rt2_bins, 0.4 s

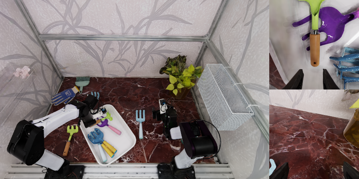R 377 -252 82, 92 16 -36, 21 -97 11, 94. L 272 208 74, 20 7 -98, -84 -50 -21, 35. Camera -135 -66 884, 64 -1 -77, 0 -100 1

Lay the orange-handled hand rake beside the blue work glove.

0 128 128 128 128 128 128 0 133 128 104 128 128 128 156
